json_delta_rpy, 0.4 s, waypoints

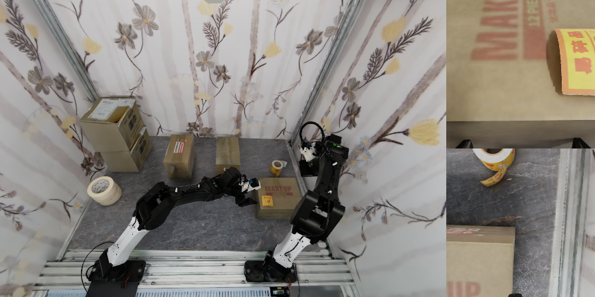R 353 -477 208, 32 3 -95, 6 -100 -1, 0. L 296 -260 87, 2 -87 -49, -100 -1 -2, 69. Camera -111 -86 883, 67 -2 -75, 0 -100 3

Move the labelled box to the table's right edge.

{"right": {"position": {"x": 35.4, "y": -5.7, "z": -4.9}, "rotation": {"roll": -3.0, "pitch": -2.8, "yaw": -0.3}}, "left": {"position": {"x": -0.9, "y": -30.7, "z": -13.7}, "rotation": {"roll": 0.5, "pitch": 1.3, "yaw": -0.5}, "grip": 0.73}}
